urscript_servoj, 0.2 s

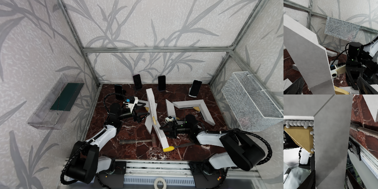R joints 29 86 20 51 -63 98, 190 -27 156, -5 99 -11, -36 -12 -92, 41. L joints -15 75 34 43 59 -16, 286 75 267, 26 -97 0, -93 -25 26, 86. Camera -89 80 892, 62 3 -79, 1 -100 -3
servoj([0.5068, 1.4968, 0.3490, 0.8953, -1.0982, 1.7188]) # right
rq_move(139) # right
servoj([-0.2625, 1.3072, 0.5854, 0.7497, 1.0258, -0.2739]) # left
rq_move(15) # left

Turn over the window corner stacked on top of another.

servoj([0.5118, 1.4640, 0.3748, 0.9561, -1.1099, 1.7153]) # right
rq_move(182) # right
servoj([-0.2625, 1.3072, 0.5854, 0.7469, 1.0258, -0.2739]) # left
rq_move(16) # left
